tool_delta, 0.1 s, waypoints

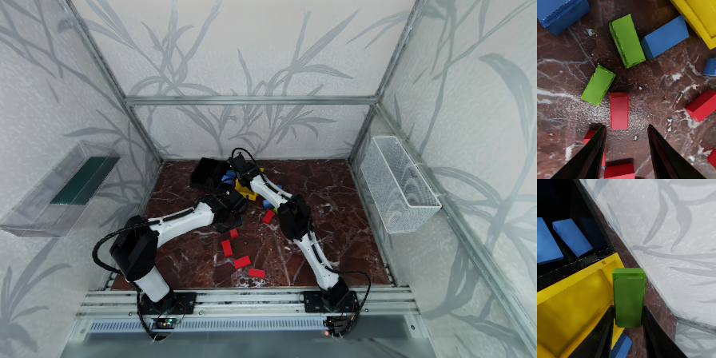R -87 758 679, 6 60 80, 56 -68 47, 31. L -156 810 403, 4 96 27, 92 -14 37, 53. Camera 881, 0 77 63, 100 0 0

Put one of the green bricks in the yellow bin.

R480467529500501500477 L487488542513493502501
